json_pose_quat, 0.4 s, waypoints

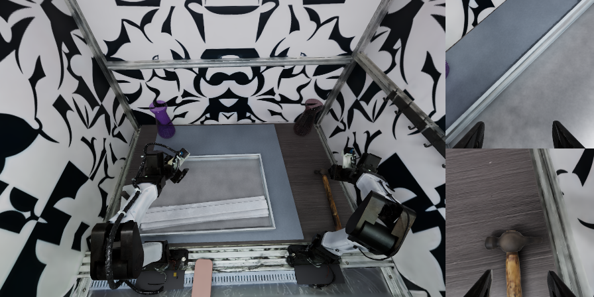R 328 -483 102, 61 -9 -79, -18 -98 -2, 52. L 364 246 134, 68 -35 -64, -63 -73 -27, 64. Camera -101 72 880, 60 -2 -80, -3 -100 0
{"right": {"position": [0.328, -0.483, 0.102], "rotation": [0.019, 0.942, -0.087, 0.324], "gripper": 0.052}, "left": {"position": [0.364, 0.246, 0.134], "rotation": [0.025, 0.826, -0.370, 0.425], "gripper": 0.064}}

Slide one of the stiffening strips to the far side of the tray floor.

{"right": {"position": [0.267, -0.462, 0.062], "rotation": [-0.040, 0.972, -0.058, 0.224]}, "left": {"position": [0.241, 0.176, 0.090], "rotation": [0.097, 0.777, -0.583, 0.218]}}
